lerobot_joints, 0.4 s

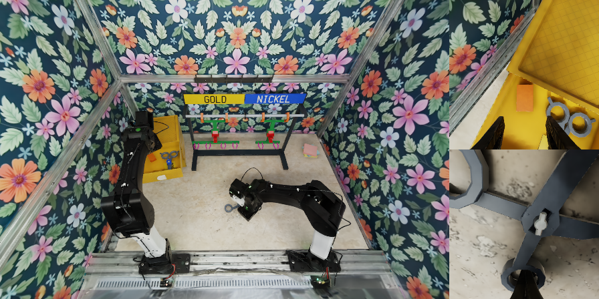R joints 52 106 66 -49 0 8, 198 -52 14, -1 0 -100, 70 -71 -1, 0. L joints 7 97 101 -63 -15 -24, 408 402 253, 45 33 -83, 59 -81 -1, 42. Camera -117 68 886, 63 -1 -77, -1 -100 0
{"right_j1.pos": 52.2, "right_j2.pos": 106.3, "right_j3.pos": 65.6, "right_j4.pos": -48.7, "right_j5.pos": -0.1, "right_j6.pos": 7.5, "right_grip.pos": 0, "left_j1.pos": 7.0, "left_j2.pos": 97.5, "left_j3.pos": 101.4, "left_j4.pos": -62.9, "left_j5.pos": -15.1, "left_j6.pos": -24.4, "left_grip.pos": 47}

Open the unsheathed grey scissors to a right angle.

{"right_j1.pos": 50.1, "right_j2.pos": 104.8, "right_j3.pos": 65.4, "right_j4.pos": -49.0, "right_j5.pos": 0.7, "right_j6.pos": 4.9, "right_grip.pos": 0, "left_j1.pos": 7.0, "left_j2.pos": 97.5, "left_j3.pos": 101.4, "left_j4.pos": -62.9, "left_j5.pos": -15.1, "left_j6.pos": -24.4, "left_grip.pos": 48}
